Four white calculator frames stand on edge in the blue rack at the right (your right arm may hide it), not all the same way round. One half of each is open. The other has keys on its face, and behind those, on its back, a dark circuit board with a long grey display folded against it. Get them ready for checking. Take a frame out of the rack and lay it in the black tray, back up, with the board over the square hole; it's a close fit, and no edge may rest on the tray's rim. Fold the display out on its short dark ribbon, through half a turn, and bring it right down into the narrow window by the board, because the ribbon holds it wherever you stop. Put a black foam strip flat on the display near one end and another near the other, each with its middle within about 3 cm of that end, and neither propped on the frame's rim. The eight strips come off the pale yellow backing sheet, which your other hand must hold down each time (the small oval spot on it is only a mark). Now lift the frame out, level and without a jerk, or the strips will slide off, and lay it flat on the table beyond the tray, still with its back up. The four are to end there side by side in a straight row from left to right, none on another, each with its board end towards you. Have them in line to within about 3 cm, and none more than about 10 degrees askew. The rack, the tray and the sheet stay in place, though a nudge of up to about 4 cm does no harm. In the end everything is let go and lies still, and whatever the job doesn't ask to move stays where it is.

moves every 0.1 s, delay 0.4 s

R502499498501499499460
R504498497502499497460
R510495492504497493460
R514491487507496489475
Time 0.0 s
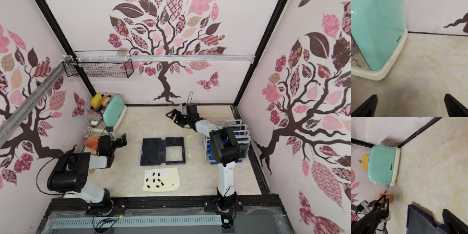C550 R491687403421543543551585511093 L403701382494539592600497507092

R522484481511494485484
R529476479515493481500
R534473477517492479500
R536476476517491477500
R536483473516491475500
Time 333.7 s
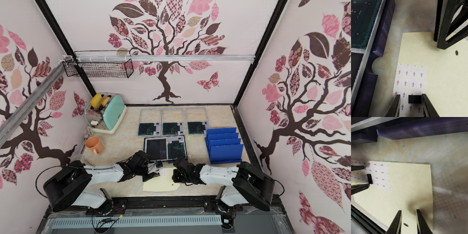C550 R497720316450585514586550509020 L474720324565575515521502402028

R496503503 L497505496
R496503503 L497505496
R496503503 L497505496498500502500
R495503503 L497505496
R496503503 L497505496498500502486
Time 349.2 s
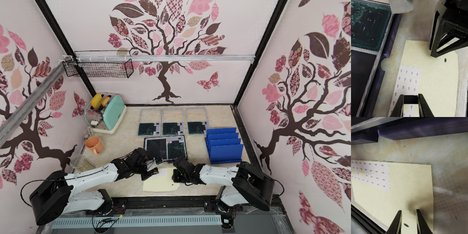C550 R497720316449585514586550509019 L474709327560578517529498404018

R497503503 L516486543506508496500
R496503503 L515486544506508496500
R496503503 L514488542505508496500
R496503503 L514488543505507497500
R497503503 L514488543505508497500
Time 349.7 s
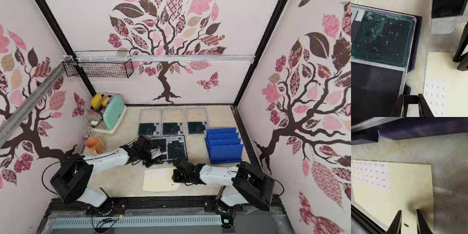C550 R497720316449585514586550509019 L478708342560579513524497403018

R497503503 L513489540504507497500
R496503503 L512489542504507497500
R497503503 L511491542503507498500
R497503503 L511491540503507498500
R497503503 L510493539503507498500
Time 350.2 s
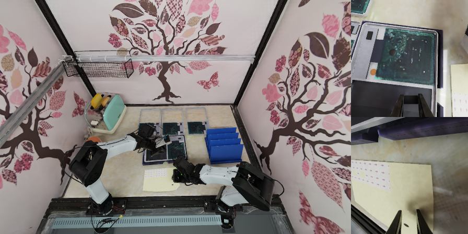C550 R497720316449585514586550509019 L484707360562578511518499402018

R497503503 L508496534503507498500
R497503503 L507497531503506498500
R497503503 L504504521502504498500
R497503503 L502508512502503498500
R497503503 L501510507502503497500
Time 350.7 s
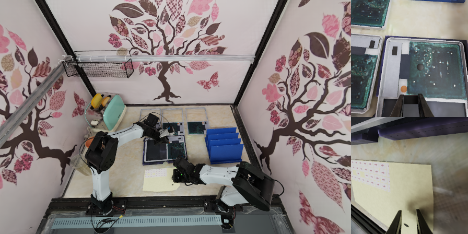C550 R497720316449585514586550509019 L488707374562578508512500401018

R497503503 L501507508502502497500
R497503503 L501503509503502496500
R497503503 L501501509503502497500
R497503503 L501498508504502496500
R496503503 L501498508504501497500
